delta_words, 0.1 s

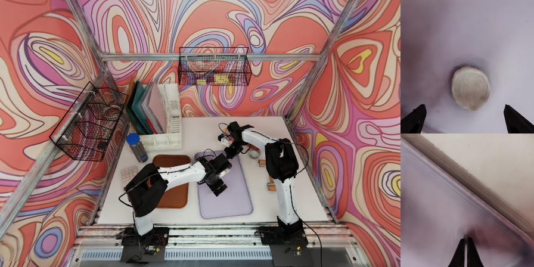R 163 854 531, -24 97 1, 73 17 66, 5. L 68 818 354, 22 96 18, 59 2 -80, 91. Camera 870, 0 77 64, 100 1 0

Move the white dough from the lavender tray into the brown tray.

R down 12 tipaway 0 close 1 L right 12 down 35 away 4 cw 1 tipright 1 open 1
